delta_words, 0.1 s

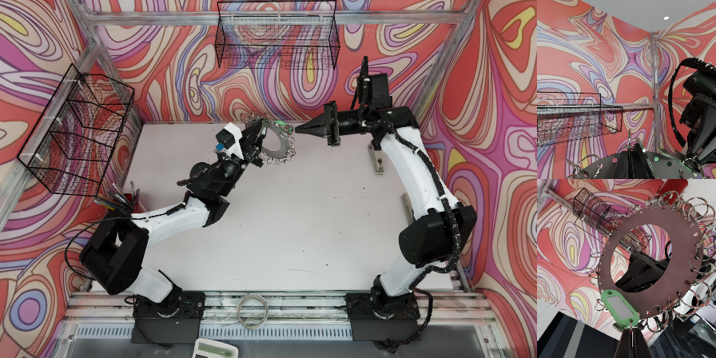R 67 538 509, -98 21 3, 10 57 -82, 2. L -28 525 516, 58 -51 64, 75 3 -66, 2. Camera 937, -2 83 56, 100 2 0

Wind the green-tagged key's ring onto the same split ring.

R right 14 up 26 near 11 tipaway 15 cw 2 tipleft 2 close 2 L right 10 down 42 away 7 tipnear 8 cw 1 tipleft 6 close 2
